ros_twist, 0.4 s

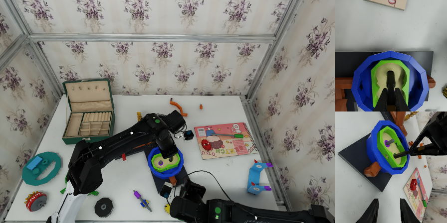R 158 -141 116, 79 20 -59, 61 -36 70, 30. L 298 -90 110, 9 -25 -96, -93 -36 0, 9. Camera -113 -62 867, 65 -1 -76, 0 -100 2

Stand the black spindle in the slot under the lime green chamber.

right_twist: {linear: {x: 0.000, y: 0.000, z: 0.000}, angular: {x: 0.00, y: 0.00, z: 0.00}}
right_gripper: {position: 0.031}
left_twist: {linear: {x: 0.000, y: 0.001, z: -0.028}, angular: {x: 0.00, y: 0.00, z: 0.00}}
left_gripper: {position: 0.000}
